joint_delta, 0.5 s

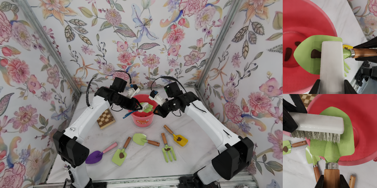R joints 22 92 90 -58 -22 -19, 337 -101 234, 29 53 -79, 76 -64 -15, 21. L joints -29 111 115 -63 34 -8, 358 2 255, 12 -69 -72, -55 -65 53, 33. Camera -58 -13 822, 68 -1 -73, -5 -100 -3

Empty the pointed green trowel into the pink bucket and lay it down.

R500500500501499500479 L530503498488488499467
